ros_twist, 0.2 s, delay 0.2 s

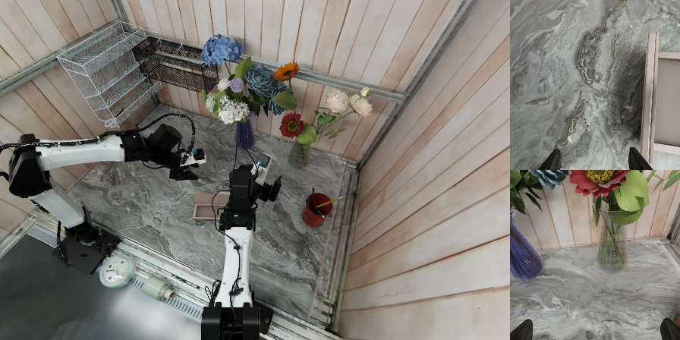R 369 -238 241, 94 -9 -33, -11 -99 -6, 94. L 335 31 146, 34 -47 -81, -89 -45 -11, 50. Camera -42 -363 860, 54 21 -82, 38 -93 1

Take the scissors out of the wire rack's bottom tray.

right_twist: {linear: {x: 0.000, y: 0.000, z: 0.000}, angular: {x: 0.00, y: 0.00, z: 0.00}}
right_gripper: {position: 0.094}
left_twist: {linear: {x: -0.012, y: 0.115, z: 0.013}, angular: {x: 0.03, y: -0.23, z: 0.22}}
left_gripper: {position: 0.050}
